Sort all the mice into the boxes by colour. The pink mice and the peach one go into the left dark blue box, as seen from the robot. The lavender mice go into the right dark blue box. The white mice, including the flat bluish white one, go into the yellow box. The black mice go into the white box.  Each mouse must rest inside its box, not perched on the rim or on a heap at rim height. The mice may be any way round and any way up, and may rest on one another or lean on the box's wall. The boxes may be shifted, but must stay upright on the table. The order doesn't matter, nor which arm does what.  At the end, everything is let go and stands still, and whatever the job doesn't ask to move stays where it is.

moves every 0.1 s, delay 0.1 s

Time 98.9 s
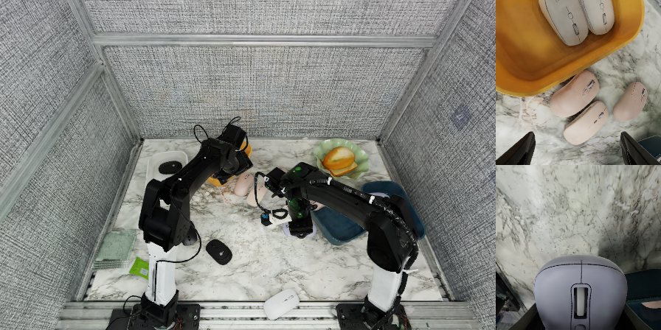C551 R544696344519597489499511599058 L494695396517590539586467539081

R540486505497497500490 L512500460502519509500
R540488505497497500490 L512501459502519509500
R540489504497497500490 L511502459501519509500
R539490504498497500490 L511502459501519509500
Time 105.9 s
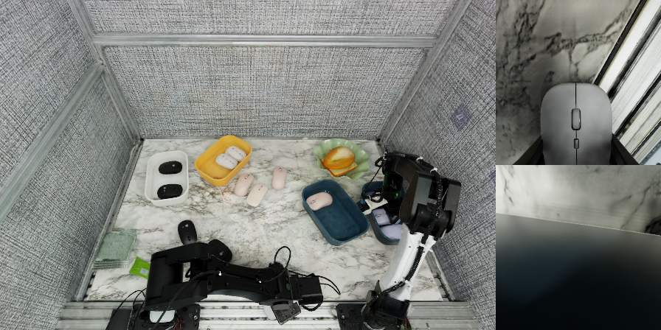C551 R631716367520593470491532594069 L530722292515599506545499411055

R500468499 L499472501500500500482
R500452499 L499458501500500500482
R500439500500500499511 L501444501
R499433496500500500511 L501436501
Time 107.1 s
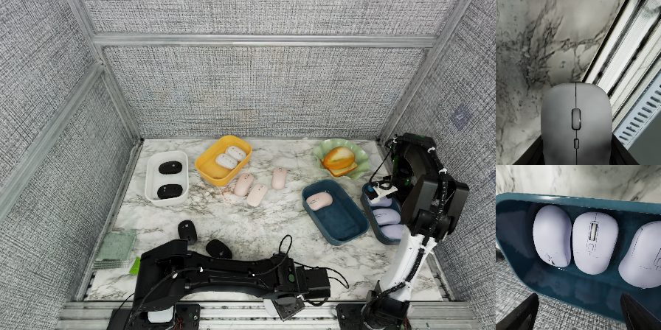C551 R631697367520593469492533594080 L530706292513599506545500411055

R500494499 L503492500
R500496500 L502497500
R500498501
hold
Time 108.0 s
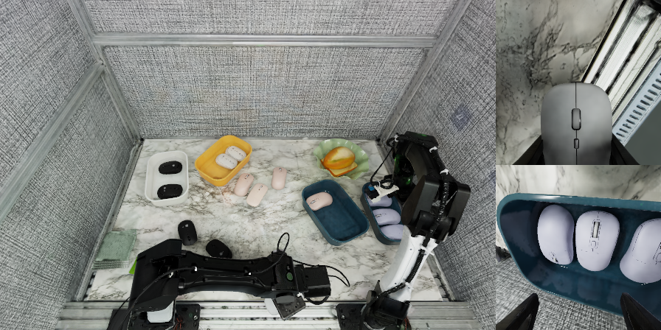C551 R631695366520593470494532595080 L530703293515599506545499411055

R462494508510517497500 L480499537500482500490
R457497509511519498500 L476501540499480501490
R456500509512521499500 L475503539499479501490
R457503510512523499492 L476504538499479501490
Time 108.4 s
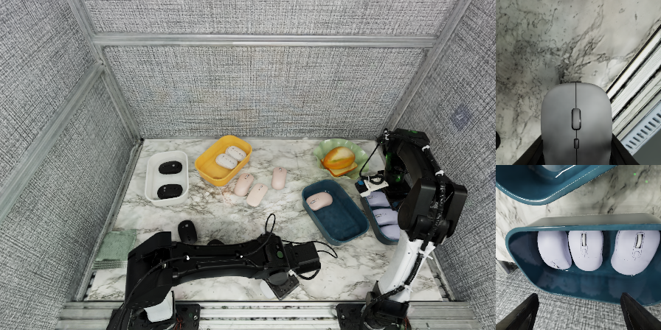C551 R621691369522595476509523597080 L526701305516598509560498420055

R457505511513524499492 L476504537499479501490
R456507512513524500495 L477503537499479501490
R456509513514525501500 L477503538499479500490
R456509513514525501500 L476503537499479500490
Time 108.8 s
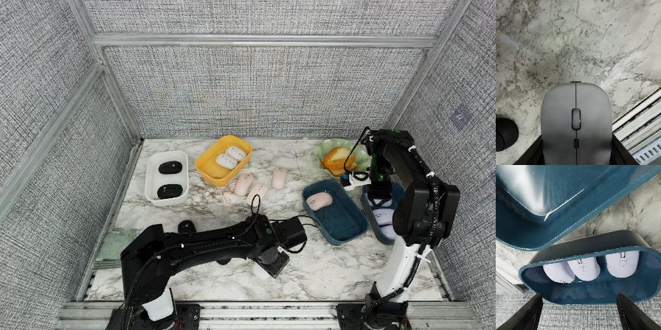C551 R610690371522596483529511595072 L520701318514598512575497434055

R456509514514525501500 L477502537500480500490
R456509514514525502500 L478501537500480499490
R455509514515525503500 L479501537500480499490
R456509513515525503500 L481500539500479498490
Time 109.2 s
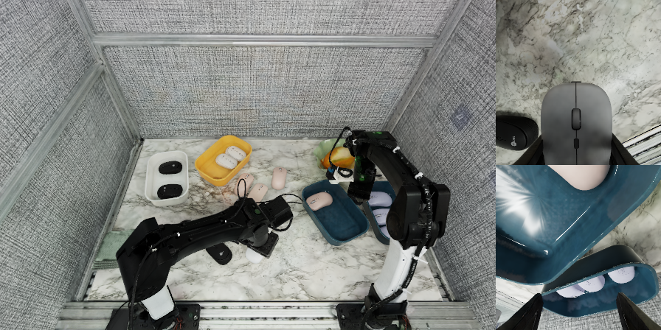C551 R598691374521597490548499588072 L513701331512598514587496451055

R455508514515525503500 L483499540500479498490
R455508515515525504500 L484500541500479498490
R456508514515525505500 L484504540500479499490
R456509514515525505500 L483506539499479499490
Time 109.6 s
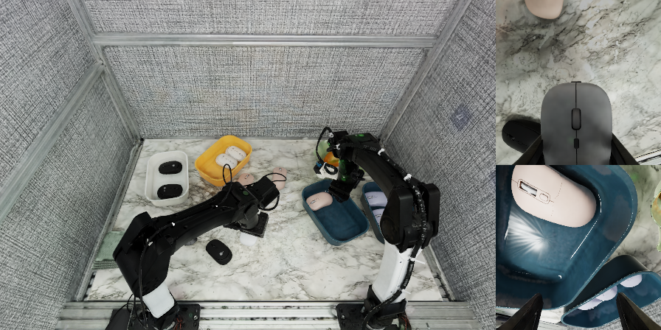C551 R586692377519598499566488574072 L506698344512598518595494470055

R456510514514525505500 L483506540499479499490
R456510515514525505500 L483505541499479498490
R455511516514525506500 L482505541499479498490
R456512518514525506500 L482506540499479498490
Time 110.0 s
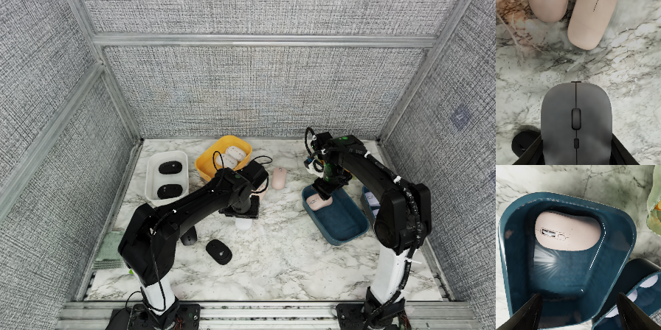C551 R574691378517598507580482557072 L501698357511597521599491490055

R456513520514525506500 L483506540499479498490
R456516521514524505500 L483507539499479497490
R456517521514524505500 L482507539499479497490
R456517521514524506500 L481507539498479497490
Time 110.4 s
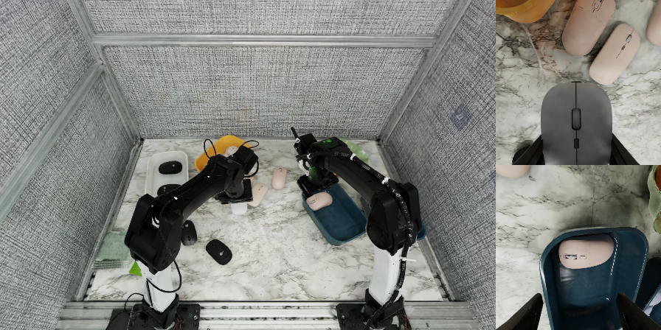C551 R563692380515598515591480536072 L495697371509596525599488510055

R456517521515524507500 L482507540498479497490
R456517521515524507500 L482508539498479496490
R455517521515524507500 L482509537498479496490
R454518521515524508500 L481509537498478496490
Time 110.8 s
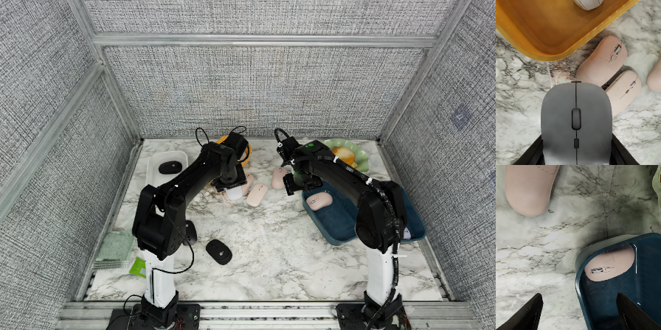C551 R551694383514596523597482514072 L489695385508596528594484529055

R455519521515523508500 L482509538498478496490
R456520520514523508500 L482510538498478495490
R456520520514523509500 L481511537498479495490
R456520519514523509500 L480512536497479495490
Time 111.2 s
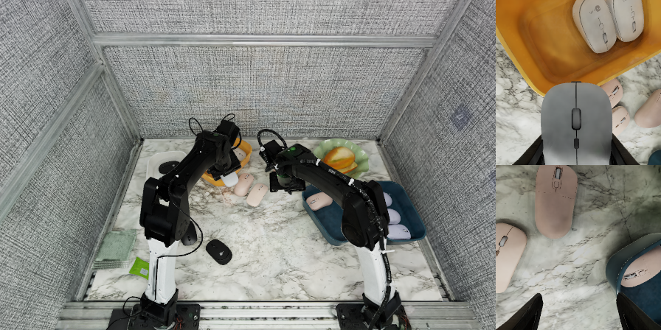C551 R539696386514594531599488492072 L483694398506595532586479547055

R457521518514522509500 L481513536497479495490
R468518515512516507500 L488514523496484496490
R471518514511515506500 L489519518496485496490
R473517513510514506500 L489521516495487497490
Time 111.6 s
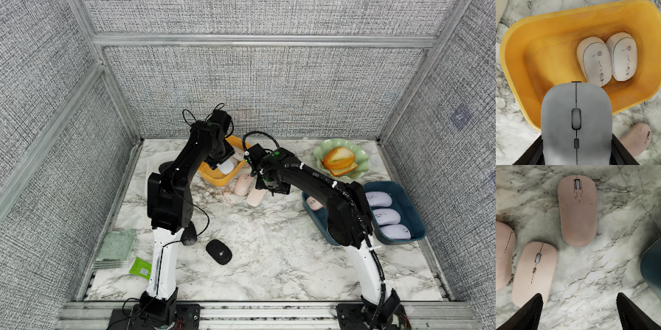C551 R529699388513592538596497473072 L477693410505594535575474561055

R471518515510514506500 L490521520497487496490
R476519510508510504500 L491521515497489497490
R479519509507508503500 L491522510496490497490
R481517509506507503500 L494521510496492498490
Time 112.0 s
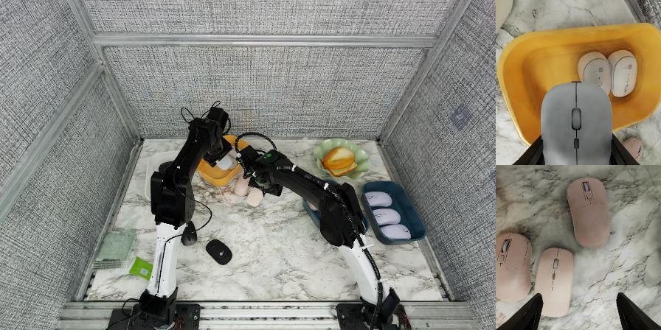C551 R524700389513590542593504463072 L474695415504594535568472568055

R481516511507507503500 L495520512497493498490
R482516509506506503500 L495521509497493498490
R483517507505505502500 L494522507496493498490
R483517507505505502500 L494521507497493498490
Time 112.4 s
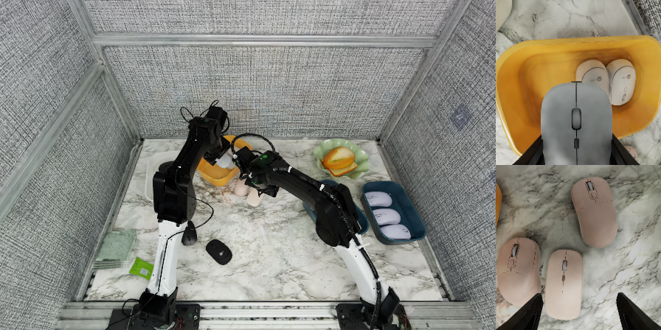C551 R521701390513589545590509457072 L473696419503593535564471571055

R483517507505505501500 L495520509497494498490
R484518506505504501500 L494521508497494498490
R488518505504503500500 L496519506497495498490
R491517504503502499500 L497519502496496499490
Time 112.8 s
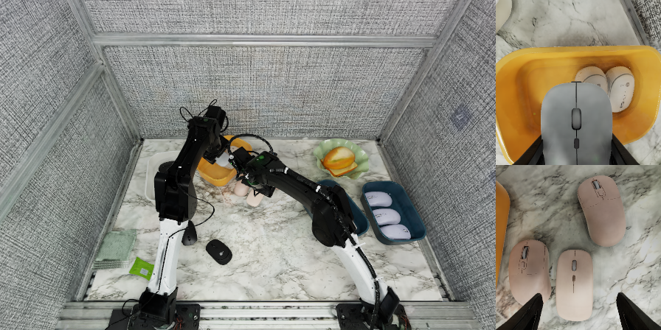C551 R518701391512588547588513454072 L472698421503593536561470574055

R492517505 L498517501497497499490
R492517505 L499517501497498499490
R492517504 L499517501497498499490
R492516504 L499517501497498499490
